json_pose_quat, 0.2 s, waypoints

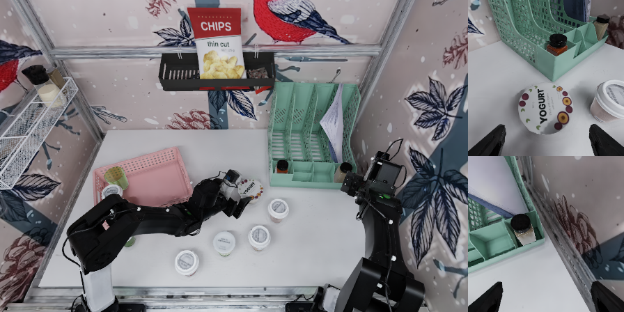R 331 -471 187, 66 -34 -67, -45 -89 0, 84. L 359 -74 110, 63 -66 -40, -72 -69 0, 84. Camera -124 -59 875, 64 0 -76, 0 -100 -1
{"right": {"position": [0.331, -0.471, 0.187], "rotation": [0.095, 0.889, -0.212, 0.395], "gripper": 0.084}, "left": {"position": [0.359, -0.074, 0.110], "rotation": [0.214, 0.770, -0.330, 0.503], "gripper": 0.084}}

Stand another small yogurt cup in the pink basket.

{"right": {"rotation": [0.095, 0.889, -0.213, 0.395], "gripper": 0.085}, "left": {"position": [0.359, -0.074, 0.101], "rotation": [0.213, 0.771, -0.329, 0.502], "gripper": 0.085}}
